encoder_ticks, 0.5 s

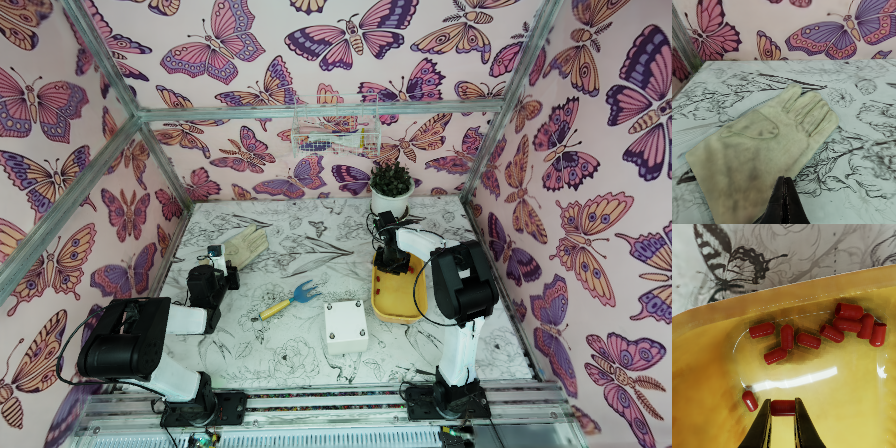R joints 17 112 77 -48 6 34, 369 -209 44, 14 -4 -99, -31 -95 0, 17. L joints 0 90 19 49 -1 1, 383 305 92, 93 2 -37, 1 -100 -1, 0. Camera -134 -38 874, 65 0 -76, -2 -100 -2
2240,3319,2922,1498,2112,2440,17,2045,3070,2269,2602,2036,2059,0

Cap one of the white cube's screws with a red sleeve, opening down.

2246,3204,2804,1464,2142,2741,14,2045,3070,2269,2602,2036,2059,0
